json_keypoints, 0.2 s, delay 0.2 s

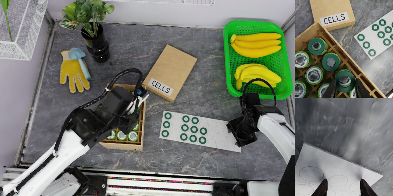R 213 -296 19, -11 1 -99, -91 -41 10, 50. L 245 111 184, 40 -36 -85, -67 -74 0, 29. Camera 43 53 901, 34 2 -94, 6 -100 0
{"right": {"points": [226.5, -297.3, 137.9, 245.1, -281.9, 15.2, 181.8, -310.6, 21.9]}, "left": {"points": [197.1, 153.6, 285.2, 227.9, 92.7, 183.5, 261.1, 129.0, 183.7]}}

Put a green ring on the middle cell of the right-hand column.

{"right": {"points": [225.8, -297.6, 135.9, 244.4, -283.1, 13.1, 180.9, -311.2, 20.0]}, "left": {"points": [200.5, 152.7, 272.6, 228.1, 96.0, 167.9, 258.9, 129.7, 167.8]}}
